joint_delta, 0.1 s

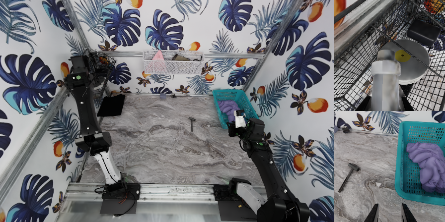R joints -8 55 41 -16 -15 -10, 330 -311 205, 86 12 -50, 15 -99 1, 27. L joints 18 115 148 -72 -13 -11, 456 488 386, 64 45 -62, 57 -82 0, 33. Camera -125 63 881, 63 0 -78, 1 -100 1

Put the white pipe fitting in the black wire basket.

R500500500500500500501 L500502501502499500467
